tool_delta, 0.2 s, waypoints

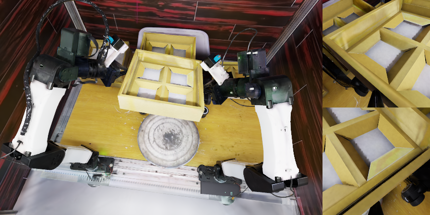R 159 529 352, -57 70 43, 69 12 71, 0. L -118 499 403, 70 59 41, 56 -9 -83, 0. Camera 914, 1 89 46, 100 -1 0

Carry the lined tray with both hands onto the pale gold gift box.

R562505505510519493500 L530503525481510502500
